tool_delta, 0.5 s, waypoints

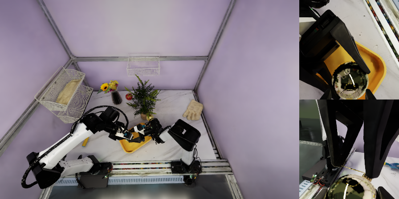R -130 720 282, -95 -2 -32, -32 -6 95, 55. L -147 677 276, 54 84 1, -39 26 -89, 36. Camera 899, 0 77 64, 100 0 0

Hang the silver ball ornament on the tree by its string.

R500500500500500500497 L495501510499499499495
